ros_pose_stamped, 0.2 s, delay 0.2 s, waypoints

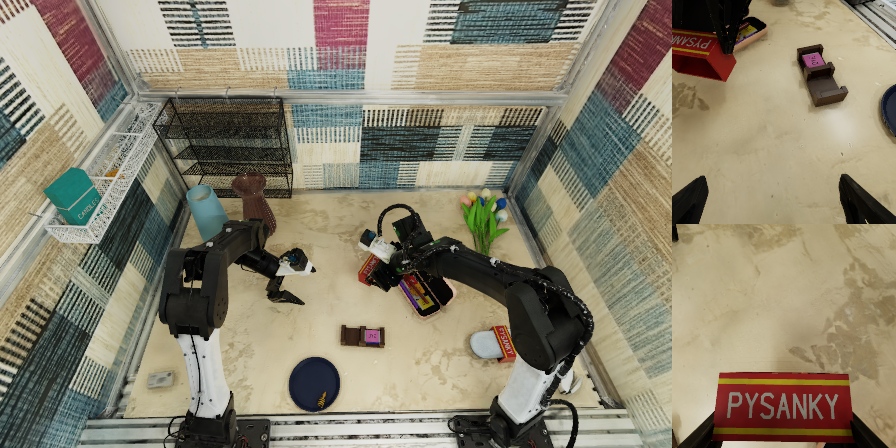R 374 -56 86, 31 50 -81, 84 -55 -1, 78. L 329 134 86, -19 -79 -58, -95 29 -8, 92. Camera -108 54 875, 63 0 -77, -1 -100 -1
right_pose: {position: {x: 0.3743, y: -0.0565, z: 0.0863}, orientation: {x: -0.837, y: -0.451, z: -0.269, w: 0.152}}
right_gripper: {position: 0.0781}
left_pose: {position: {x: 0.3294, y: 0.1335, z: 0.0862}, orientation: {x: 0.513, y: -0.725, z: 0.301, w: 0.347}}
left_gripper: {position: 0.0916}

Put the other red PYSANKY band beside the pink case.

right_pose: {position: {x: 0.3774, y: -0.0041, z: 0.0743}, orientation: {x: -0.788, y: -0.511, z: -0.293, w: 0.181}}
right_gripper: {position: 0.0675}
left_pose: {position: {x: 0.3289, y: 0.1327, z: 0.0860}, orientation: {x: 0.513, y: -0.725, z: 0.302, w: 0.346}}
left_gripper: {position: 0.0924}
